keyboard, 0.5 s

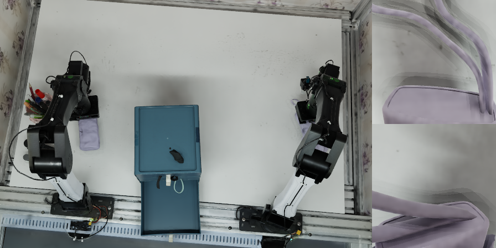R 407 1422 392, 2 99 -14, 99 0 14, 48. L -327 1420 404, 0 100 -9, 99 1 12, 48. Camera 1455, 0 97 26, 100 0 0

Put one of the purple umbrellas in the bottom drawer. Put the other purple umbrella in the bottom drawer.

R> a27 r64 s27 i3 q12 x45 L> d39 r65 s22 i2 e12 x45
